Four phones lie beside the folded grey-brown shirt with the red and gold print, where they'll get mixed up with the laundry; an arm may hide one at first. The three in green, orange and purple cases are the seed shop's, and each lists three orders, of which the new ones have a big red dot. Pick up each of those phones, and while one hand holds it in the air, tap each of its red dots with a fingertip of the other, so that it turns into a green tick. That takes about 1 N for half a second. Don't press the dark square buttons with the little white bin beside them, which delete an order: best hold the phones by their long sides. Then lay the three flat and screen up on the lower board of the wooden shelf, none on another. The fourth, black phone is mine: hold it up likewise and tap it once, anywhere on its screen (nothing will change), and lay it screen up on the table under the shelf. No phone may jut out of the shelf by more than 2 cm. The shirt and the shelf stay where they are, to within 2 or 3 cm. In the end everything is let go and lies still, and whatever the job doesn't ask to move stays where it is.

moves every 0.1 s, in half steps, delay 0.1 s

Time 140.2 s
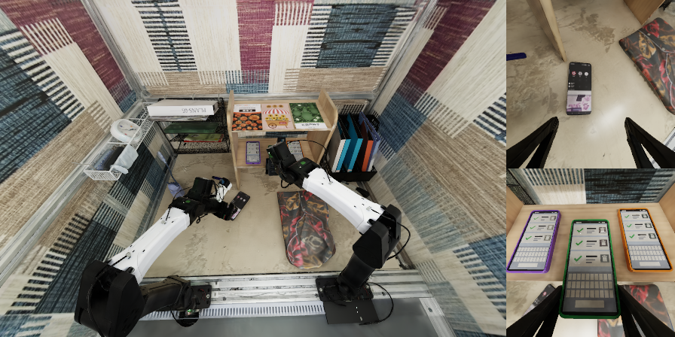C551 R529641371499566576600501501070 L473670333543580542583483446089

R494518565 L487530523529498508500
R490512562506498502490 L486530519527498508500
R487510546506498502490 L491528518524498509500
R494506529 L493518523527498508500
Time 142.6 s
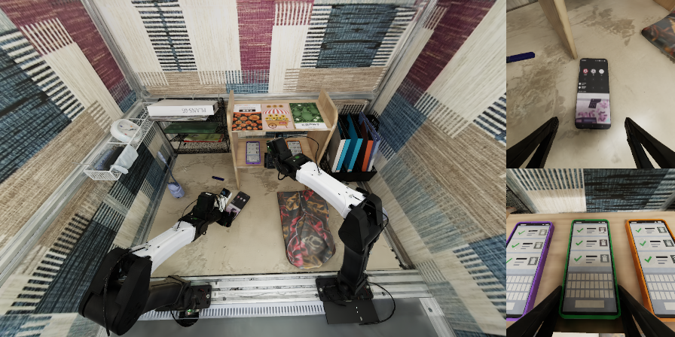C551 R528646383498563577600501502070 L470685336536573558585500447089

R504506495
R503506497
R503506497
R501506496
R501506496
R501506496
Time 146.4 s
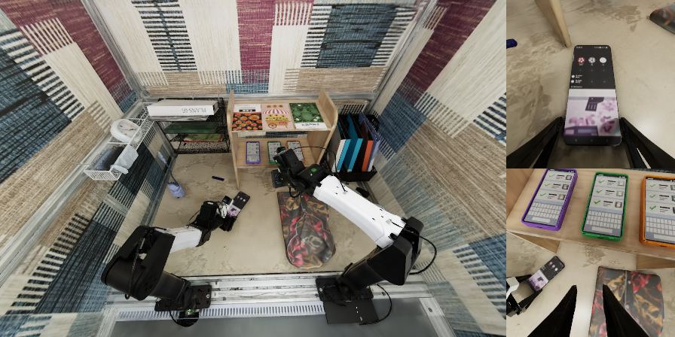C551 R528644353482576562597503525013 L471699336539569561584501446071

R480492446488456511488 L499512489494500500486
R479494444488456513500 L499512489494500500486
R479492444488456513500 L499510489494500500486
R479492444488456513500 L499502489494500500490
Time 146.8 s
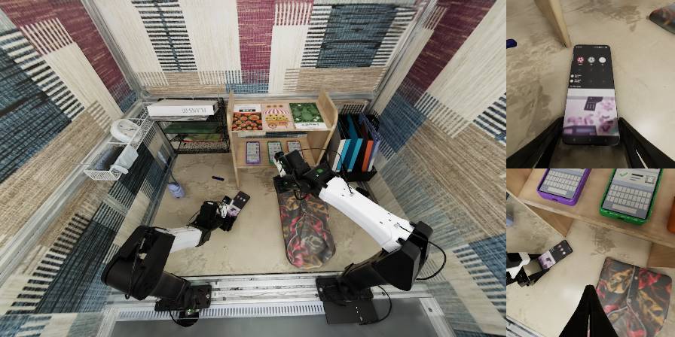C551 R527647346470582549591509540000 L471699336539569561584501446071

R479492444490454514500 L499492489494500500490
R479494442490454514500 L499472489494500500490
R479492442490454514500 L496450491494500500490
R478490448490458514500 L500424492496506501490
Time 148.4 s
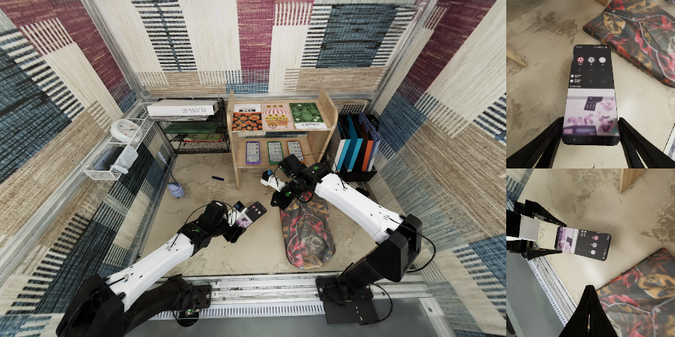C551 R520655327450587501557532576000 L487678316553574541565496424071

R469484485498480514500 L537416509521500485490
R467484486500482513500 L532418513521500485490
R465486484500484513500 L528418517522498483490
R465486486500486513500 L530418517523498484490
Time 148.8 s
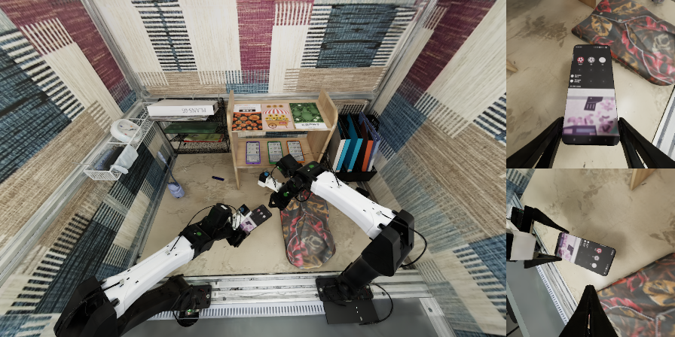C551 R518656325450586495552535578000 L491676311554575538561496421071

R465488486500486513500 L531418515523500484490
R467486490502488513500 L530418517522500483490
R467486490502488513500 L528418519522498481490
R465484490502488513500 L528418519522498481490
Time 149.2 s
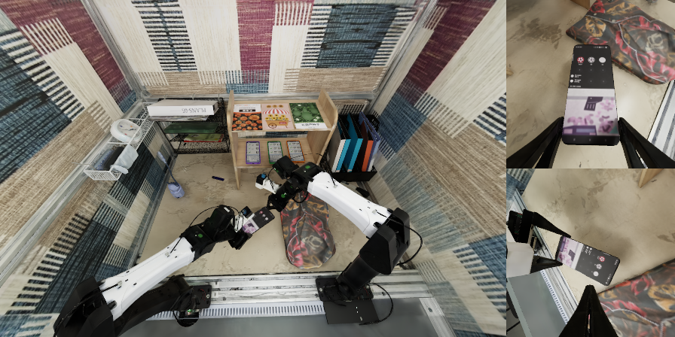C551 R516657324450586492550536579000 L493675309555575537559496419071

R467484492502490513500 L527420520522498481490
R470482495504490514500 L522422523522496481490
R474480497504492514500 L519422528522496481490
R475478499504492514500 L518422530522494481490
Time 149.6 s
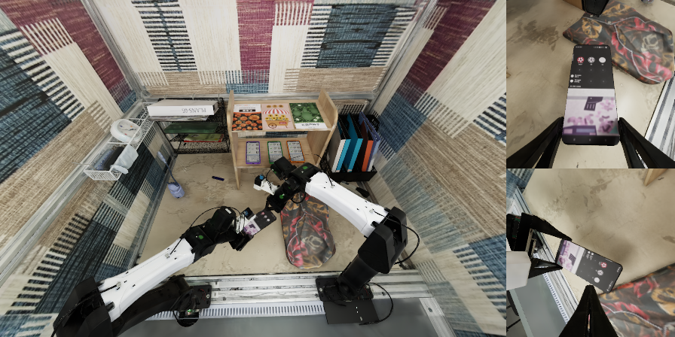C551 R514658323450586491549537579000 L494675308556574537558497419071

R475480499504492514500 L519424528522494481490
R476480497504492514500 L519424528522496481490
R480482498505494512500 L517430526520496483490
R485486500504496509500 L515450521514498487490
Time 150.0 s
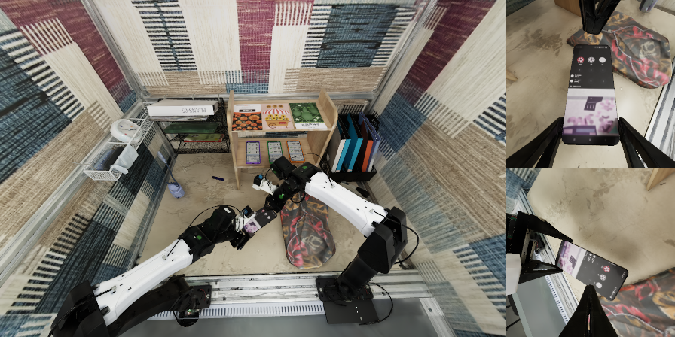C551 R512657323448585490546538580000 L495668310559569542559499419071

R491490502504498507500 L509476513508498494490
R498492501 L503496505
R500494500 L500504500
R502496499 L500506500
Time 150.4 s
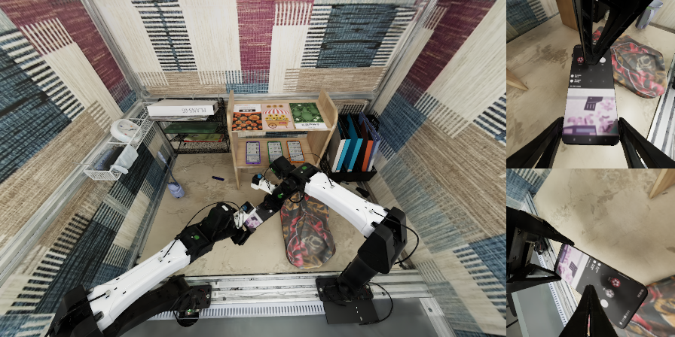C551 R511656323445583491544538581000 L497665312561566545560500420071

R505498497 L501506498
R505498497 L500506500
R505498497 L500506500
R505498497 L500506500
R505502497 L501506498
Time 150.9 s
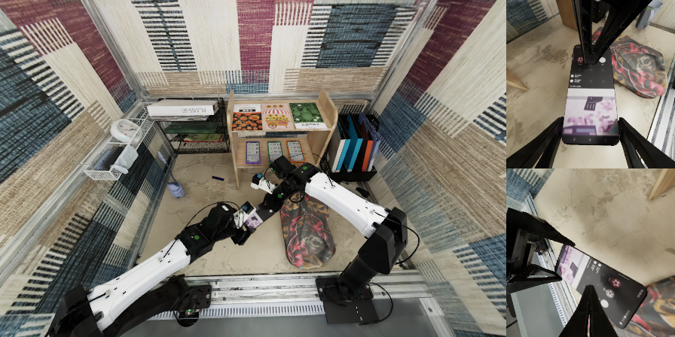C551 R511655323444583491544538582000 L497664312561565545560500420071

R505504497 L501506498
R502506499 L501504498
R502504501 L498504499
hold
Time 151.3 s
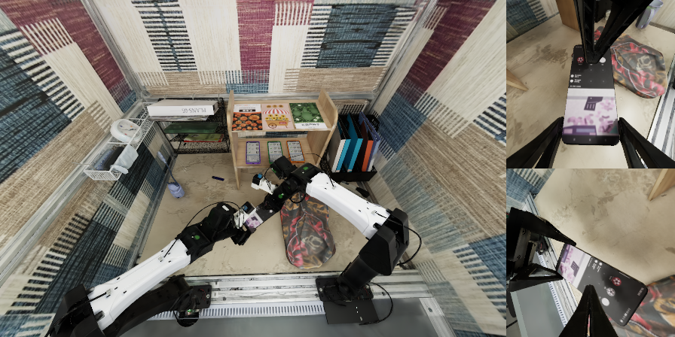C551 R511655323444583491544538581000 L497665312560566545560500420071

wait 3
R490512493
R481520488
R475524484
R476518489
R482514499
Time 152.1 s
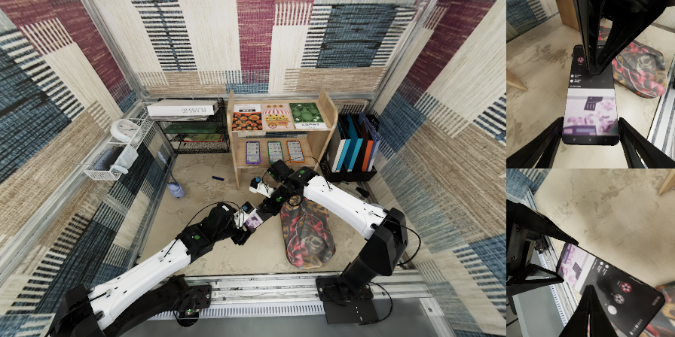C551 R509659319445583489543539581000 L497665312560566545560500420071

R488514507
R491510508
R494512507
R496514507
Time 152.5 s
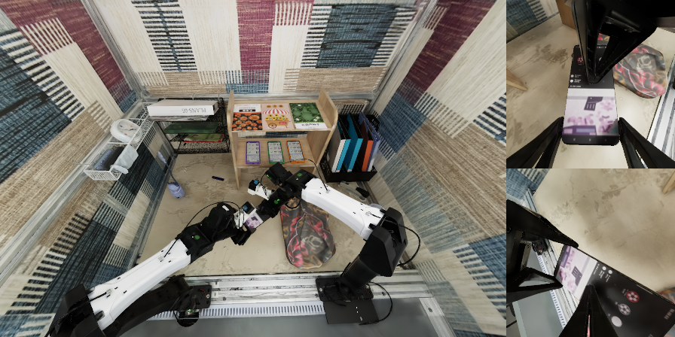C551 R508661320445583489543539581000 L497665312560566545560500420071

R496518505
R496520505
R496514505
R498510506
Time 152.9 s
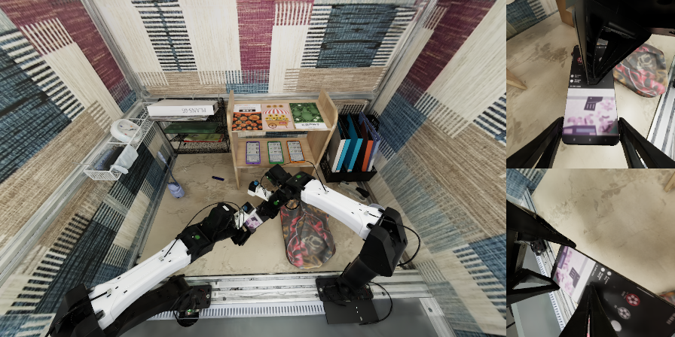C551 R507663319444582489543540581000 L496666312560567544560500420071

R500506508 L504494501
R500506508 L504494501
R500504506 L504494501
R500504506 L501494502
R500506506 L501494502
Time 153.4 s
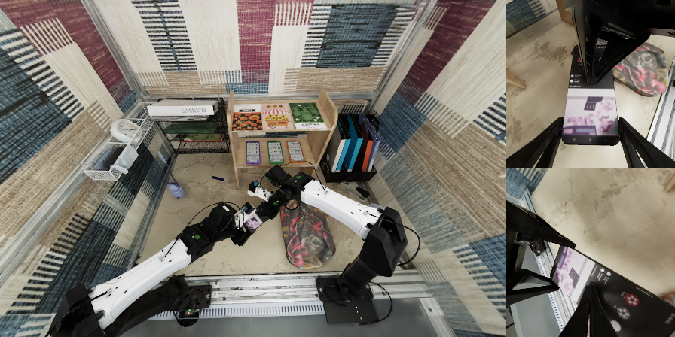C551 R507663320444582490543539581000 L496666312560567544560500420071

R500504506 L501494502
R501504504 L504494501
R501504502 L504494501
L504494501
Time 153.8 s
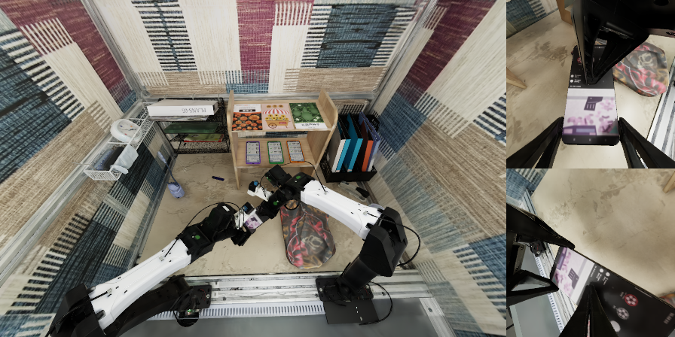C551 R507663320444582490544539581000 L496666312559567544560500420071

L501494502
L502494501
L504494501
L504494501
L501494502
L501494502
L504494501
L504494501
R503480503 L504494501
R507456504 L501494502
R534446512501500496500 L504494501
R560444517503502497500
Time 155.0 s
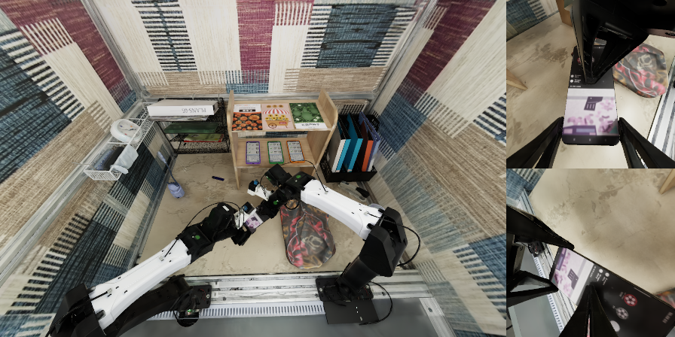C551 R508661321446584493545536582000 L498664312562564545559500419071

R579448515 L493510496496498505490
R565458504 L489518495494498507490
R564460489501496502500 L491522504494492507490
R566464480503494503500 L495528511494488507490
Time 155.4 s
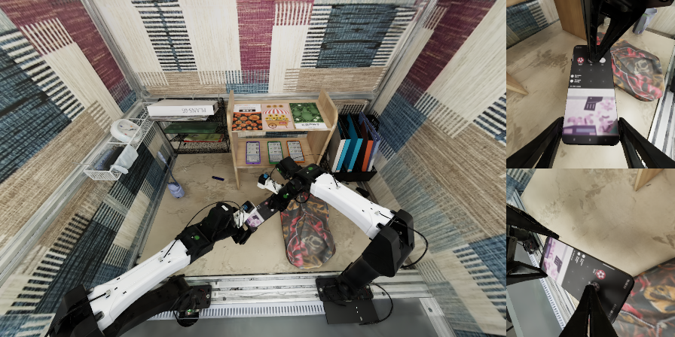C551 R519658326449586496550534580000 L498663313563563546559500419071

R581470474503496503500 L497532518493484508490
R568478474 L497532518494484507490
R567486472499496504540 L502534530496478507490
R568492468499496502540 L505532541499470504490
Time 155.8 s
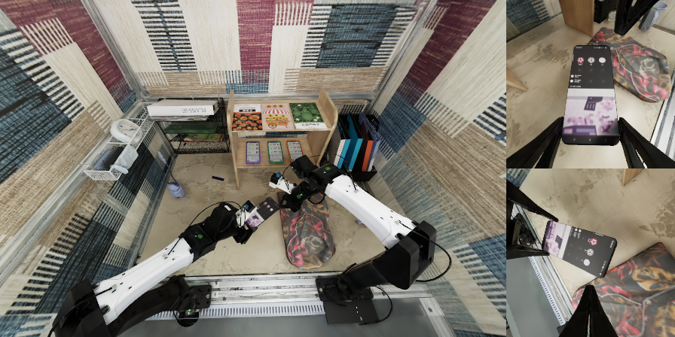C551 R531655324449586500551530580013 L498666314559565547563499423071

R580494463499496502540 L508538552499464504490
R561488468501496504540 L506530545499470502490
R559486469503494505540 L504524549501466502490
R562490466501494504526 L507518554504464501490
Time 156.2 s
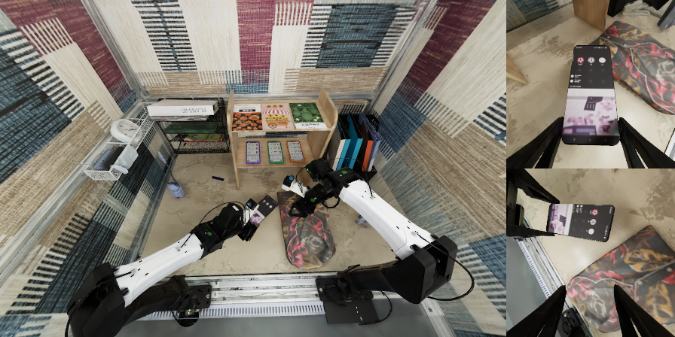C551 R542656322451587502553528580073 L499672318552568552571499430071

R576494462499494504509 L512522560504462501490
R558490467498496506500 L506518552504468501490
R552488463498492506500 L505524562506460502490
R555490462498492508500 L510530572506452502490
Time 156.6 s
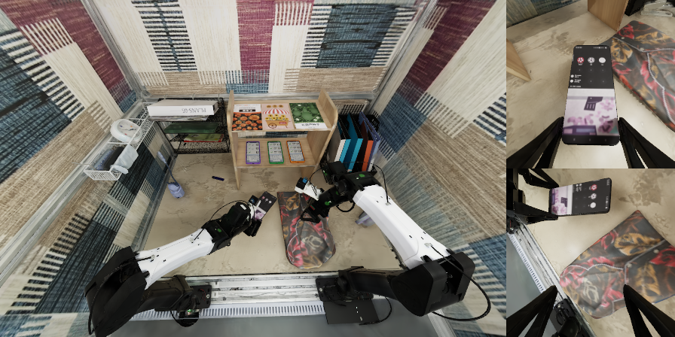C551 R555656320453588506555524580089 L501677325543569558581499441071

R537490465497492510500 L517540586505442504490
R517488472497492512500 L512546589503438503490
R490484476497490512500 L505544591505434504490
R481486478494492513500 L498540591505434504490
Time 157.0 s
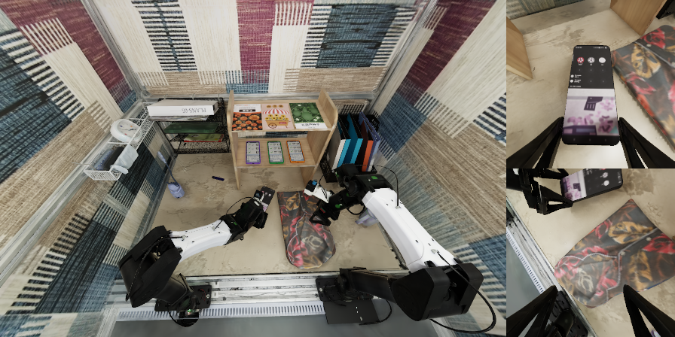C551 R562657318455589507556522580089 L506683335530570565591500458071

R483484480494494513500 L493538594507434506490
R483484480494494513500 L486542590504434507490
R484486483495496511500 L472536561501448511490
R486486490497498510500 L463538556498460514490
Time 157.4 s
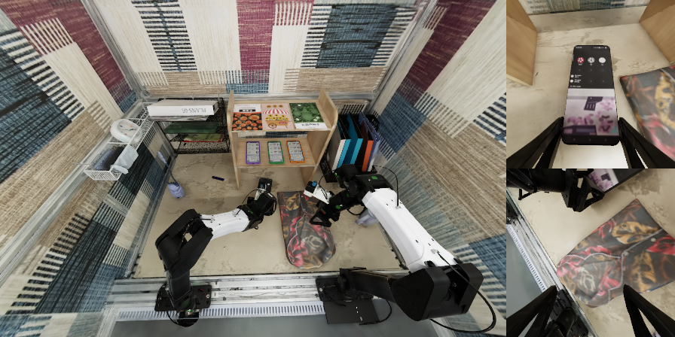C551 R561657316452588504553525581089 L512687351513567573599497486071

R491488495500498506500 L455540562497468518490
R494490500 L457542583497472518490
R497494503 L457540560497476518490
R499496504 L459542555496484520490
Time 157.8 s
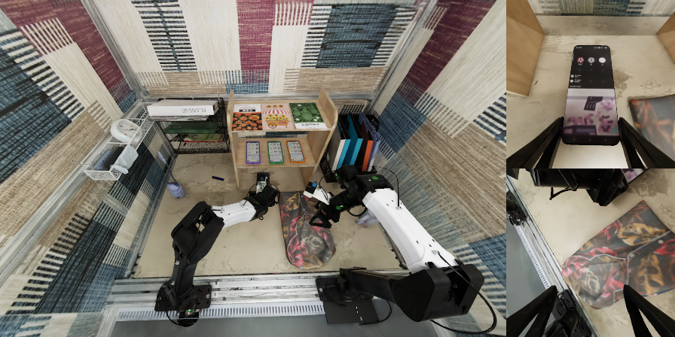C551 R560656315450586503552528581089 L511689363506567574600496496071

R501498504 L462540553494488519490
R501498504 L471540564495490517490
R501498504 L471540558495494517490
L466546544492494519490
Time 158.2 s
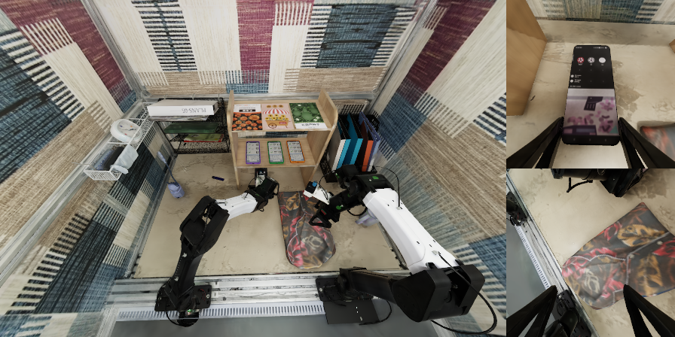C551 R560655315450586503552527581089 L511690373503566575600495500071

L470550531492496521490
L477550522491498518490
L478550517491498518490
L475548514491498516490
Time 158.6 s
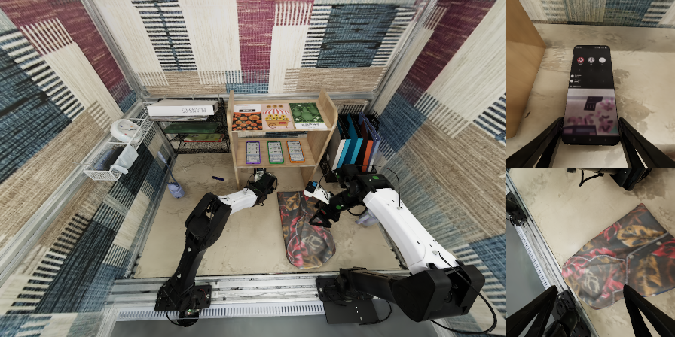C551 R560655315450586503552527581089 L510693378502566575600497500071

L473544513493498517490
L473542507493496517490
L476542505493496517490
L479544506494496515490
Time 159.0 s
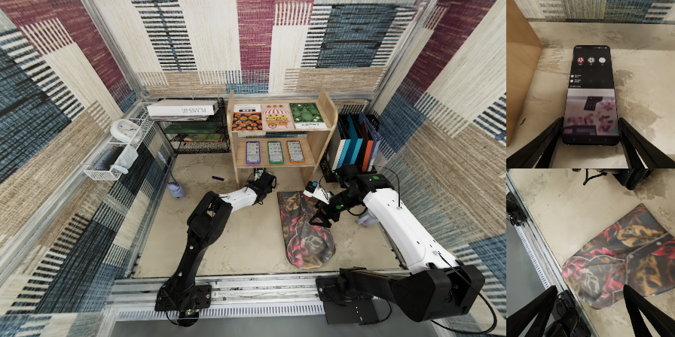C551 R560655315450586503552527581089 L509694380502567575600497500071

L478544504494496515490
L477544502494496515490
L475540499494496515490
L475534499494496513490
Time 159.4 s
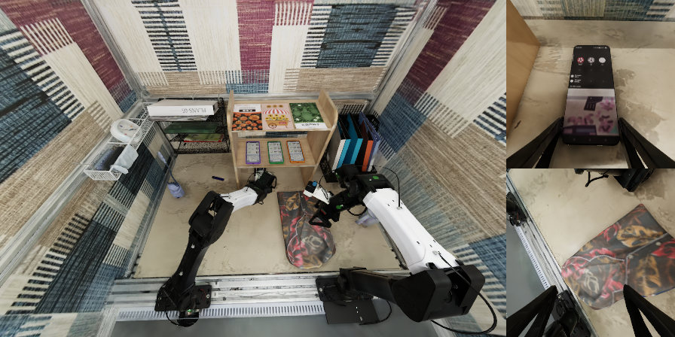C551 R560655316450586504552527581089 L510696381502567574600498499071

L475532499494496513490
L475532499496496513490
L475532499496496513490
L478530498496496513490
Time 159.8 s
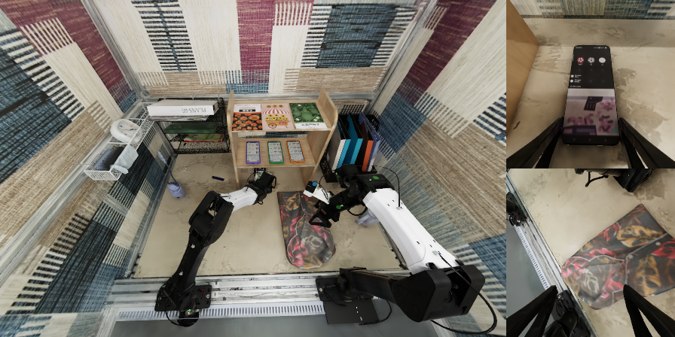C551 R560655316450586504552527581089 L509697381502568574600499499071

L482522499497494512490
L486512498498496508490
L488512497498496508490
L489512495496498505490
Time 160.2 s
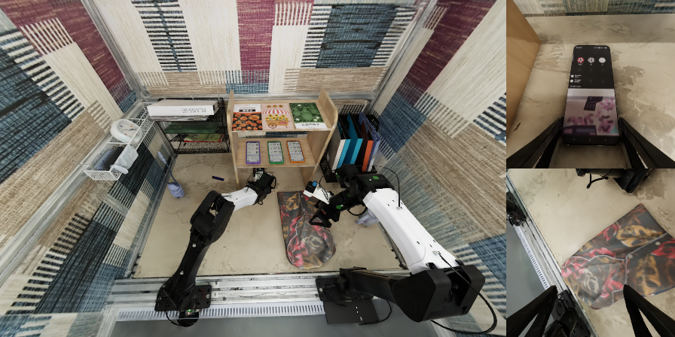C551 R560655316450586504552527581089 L508698381499567574600501500071

L489512495496498505490
L492512493
L492512493
L492512493
L491512495
L493512494
L493512494
L493510494
L493512494
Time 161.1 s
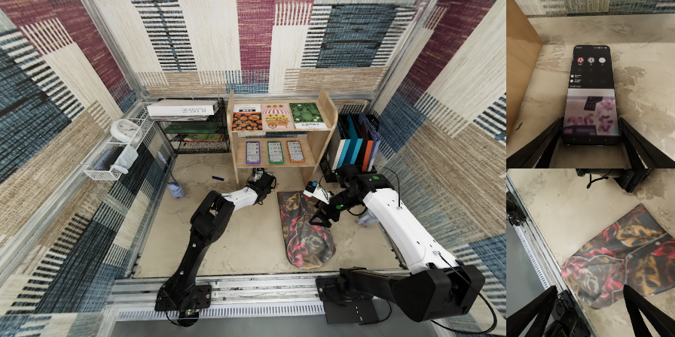C551 R560655316450586504552527581089 L508698381498567574600502501071

L493512494
L493510494
L493510494
L495510494
L495510494
L495510494
L495504496
L495496496
L497494497
L497494497
L499494498
L499494498
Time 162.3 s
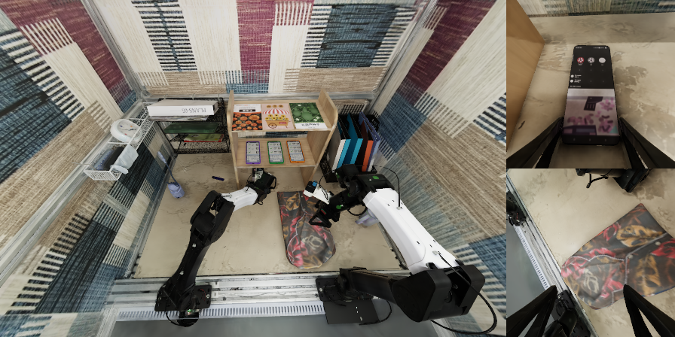C551 R560655316450586504552527581089 L507698381497568574600503501071

L499494498498502499514
L499492498
L501488498498502499511
L509488498499504496500
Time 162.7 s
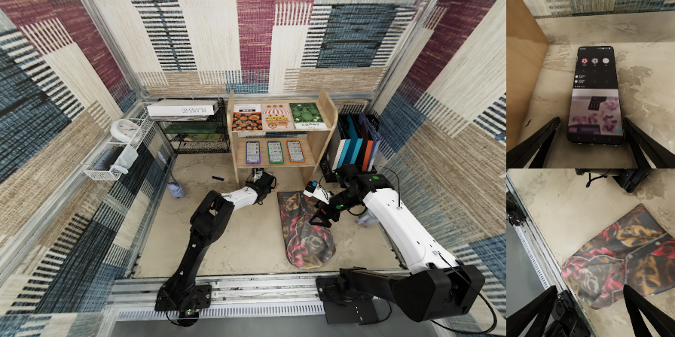C551 R560655316450586504552527581089 L506698381494568573600505503083

L511482476499504496500
L511478455499504496500
L511474426499504496500
L514472408500506494500
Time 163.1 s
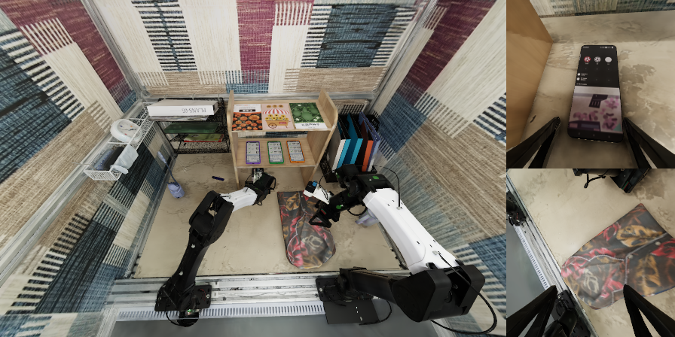C551 R560655316450586504552527581089 L503698377491568573600507505084

L525468399500508492500
L534468427501510488500
L538458434502508486500
L538450440503508482500
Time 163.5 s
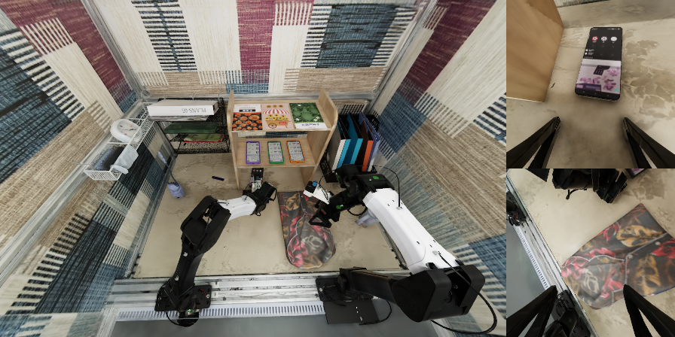C551 R560655316450586504552527581089 L502697365488569572599512505084

L537442436503508482500
L540438443506508481500
L541436466509506478500
L540414476512504474506
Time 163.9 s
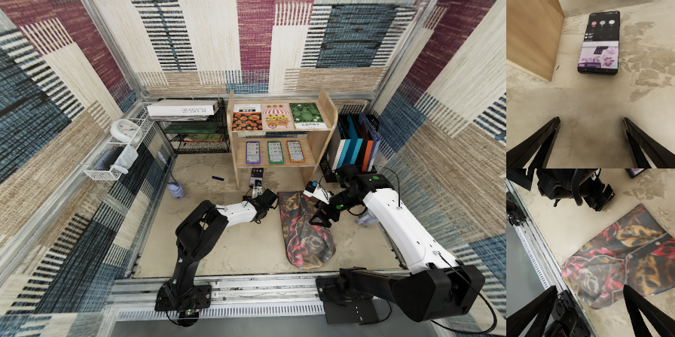C551 R560655316450586504552527581089 L501697354487571569599516501084

L540390478514502473506
L542392485515502471500
L543408494515502471500
L541434504512502472500
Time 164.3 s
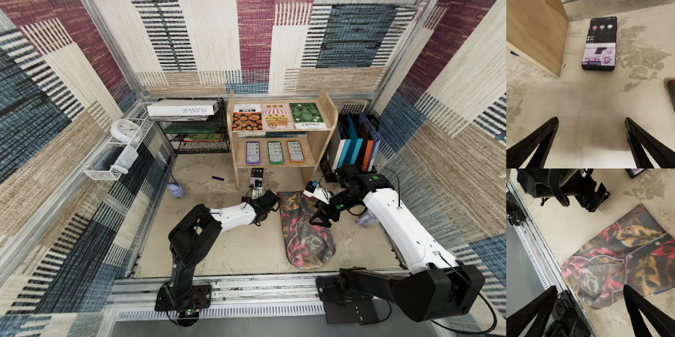C551 R560655316450586504552527581089 L501689350488571570599515502089

L540448507512502474500
L543448508512504474500
L545446511514504473500
L543446510514504473500
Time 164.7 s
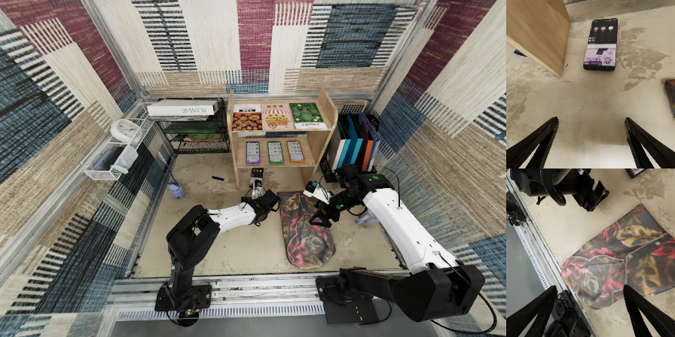C551 R560655316450586504552527581089 L501689350487571569599515503089

L538452511511504476500
L529468508507502483500
L517488507503502490500
L508502502
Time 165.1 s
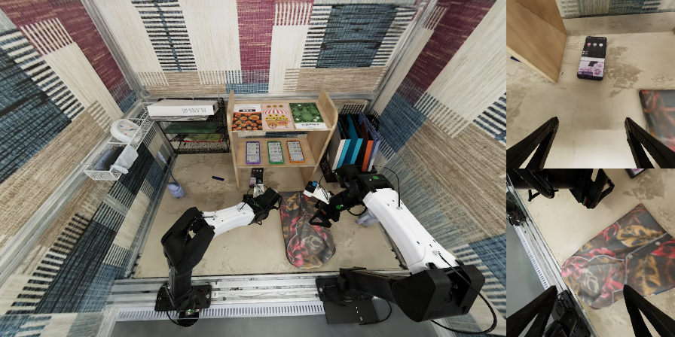C551 R560655316450586504552527581089 L506682351495568573600505502089

L502508499
L499508498
L496508499
L496508499
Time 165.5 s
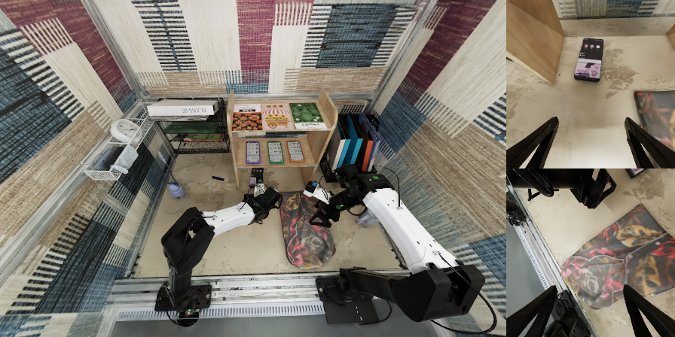C551 R560655316450586504552527581089 L507682351497568573600503502089

L496508499
L496508499
L496508499
L496508499
L496508499
L496508499
L496508499
L496508499
L497508497
L497508497
L496506499
L496506499
L498506499
L499506498
L498504499
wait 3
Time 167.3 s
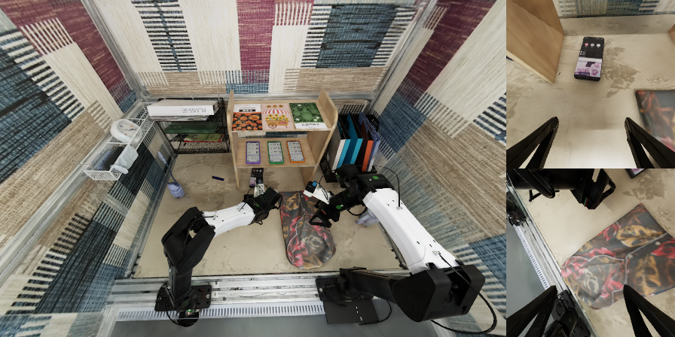C551 R560655316450586504552527581089 L507683351497568573600503502089

hold
hold
hold
hold
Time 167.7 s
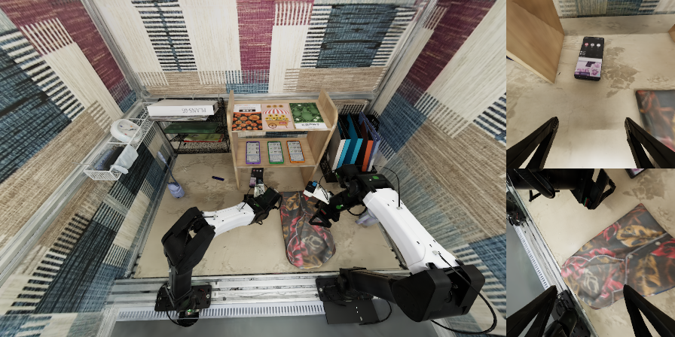C551 R560655316450586504552527581089 L507683351496568573600503502089

done
